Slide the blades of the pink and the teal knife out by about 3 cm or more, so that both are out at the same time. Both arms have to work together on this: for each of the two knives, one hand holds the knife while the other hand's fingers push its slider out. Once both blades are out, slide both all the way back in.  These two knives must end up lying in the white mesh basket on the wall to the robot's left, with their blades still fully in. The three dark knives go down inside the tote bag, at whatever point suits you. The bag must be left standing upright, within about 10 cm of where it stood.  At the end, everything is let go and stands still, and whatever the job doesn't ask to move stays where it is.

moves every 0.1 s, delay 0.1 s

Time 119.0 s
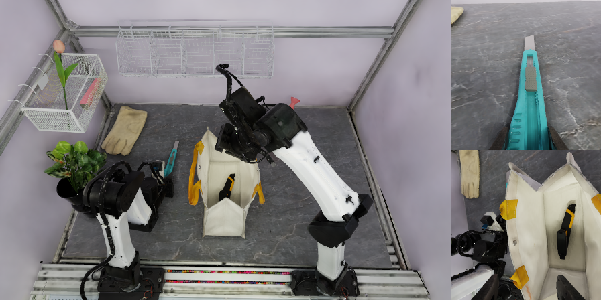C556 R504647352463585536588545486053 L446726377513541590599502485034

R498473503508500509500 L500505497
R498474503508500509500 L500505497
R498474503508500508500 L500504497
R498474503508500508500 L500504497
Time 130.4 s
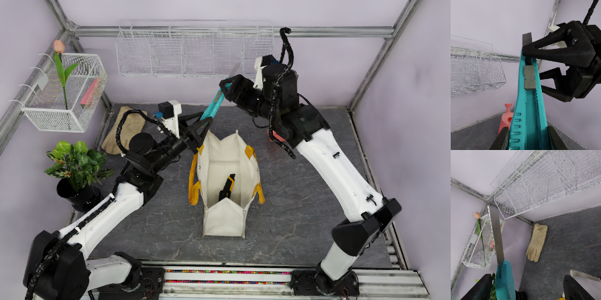C556 R506622385438531573561577519066 L493631369574481565561476424033

R500498501
R500501501500500501464
R500502501500500500464
R500502501500500500481
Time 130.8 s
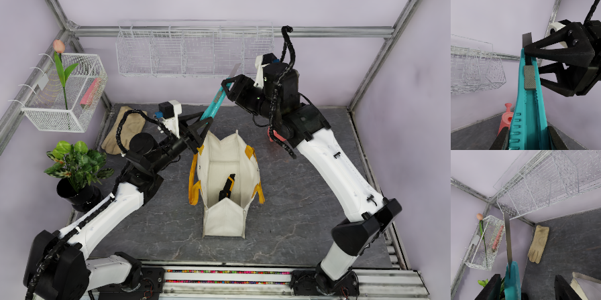C556 R506621385438529573560577520040 L493631369574482565561476424033

R501504501
R501504501
R501504501
R498507498
R496509496
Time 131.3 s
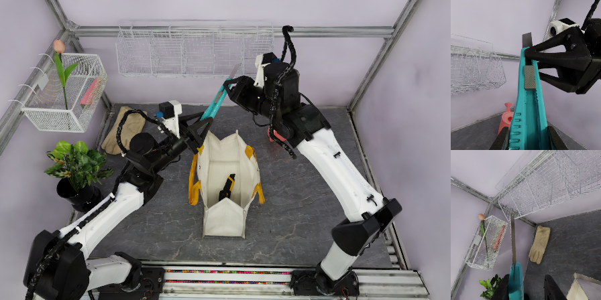C556 R506620385438528573559578521030 L493631369574482565561476424033

R492513490
R491513484 L499496499
R489513479 L499494498
R488512477 L499493498
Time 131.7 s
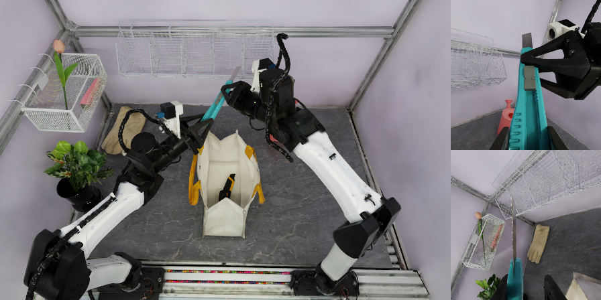C556 R504625385439528574560578520030 L493633369574484565561475425033

R484515474 L499492498503500499490
R481519473497497499500 L498492498503499499490
R483517476496496498500 L498493499
R484517478496496498500 L499494499
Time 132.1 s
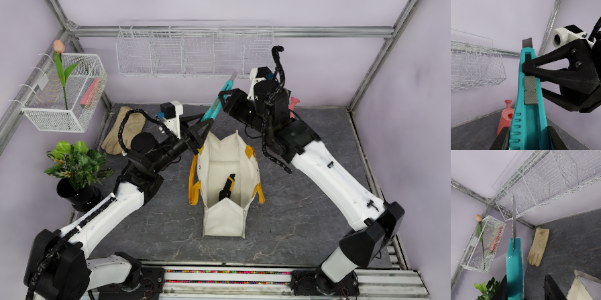C556 R502627381441526576560578520030 L493633369574484565560475424033

R486516480496496498500 L499494498
R485518479496495497500 L500495498
R485519479496495497500 L499496498
R486518480495495497500 L499496498
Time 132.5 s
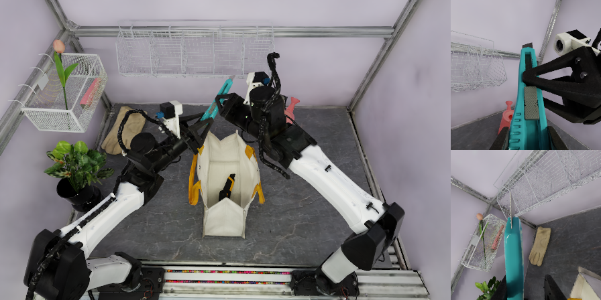C556 R500628379441524577559578521030 L493632370574483565561476425033

R487518480495495496500 L500497498
R487518480495496496500 L500496498
R487519480495495496500 L500497498
R488520481495495496500 L500498499
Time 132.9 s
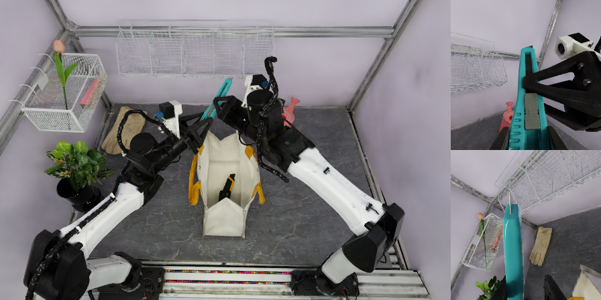C556 R498629378441523577558578521030 L493632370573482566561476425033

R489519484495495496500
R491518485495495496500
R491518485494495495500
R491518485494495495500
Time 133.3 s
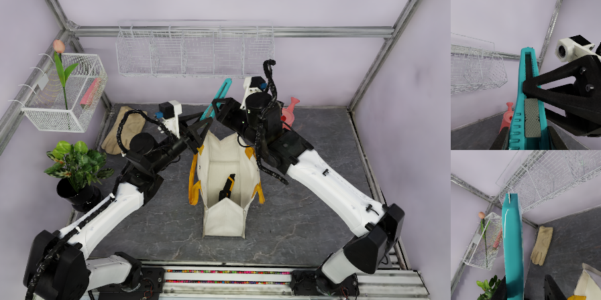C556 R498629377441523577558579521030 L493632369573482566561476425033

R491518485494495495500
R492517487494496495500
R495514490495497496500
R496512492496497497500
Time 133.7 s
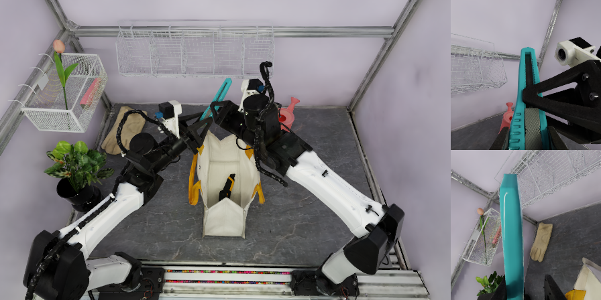C556 R497630375440525576559578521030 L493631369574482565561476425033

R496512493496497497500
R495512495497497497500
R494510495497497498500
R494509495498497498500
